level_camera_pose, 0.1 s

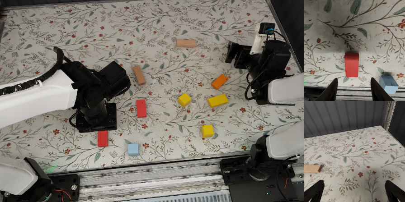R 309 607 523, -3 34 94, 99 12 -1, 96. L -144 640 251, -2 100 1, 99 2 10, 54. Camera 708, 0 88 47, 100 0 0
R577652381497534594599512499096 L464660313498600501599502510054

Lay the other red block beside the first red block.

L463660311499600500599501510054
